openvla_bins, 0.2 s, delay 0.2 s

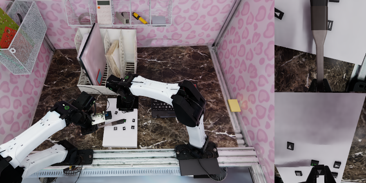R -52 96 847, -9 54 84, 100 4 8, 12. L -199 173 810, 27 44 86, 24 83 -50, 10. Camera 875, -2 -50 -87

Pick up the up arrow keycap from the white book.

135 134 123 126 109 124 18 137 119 134 127 129 127 0
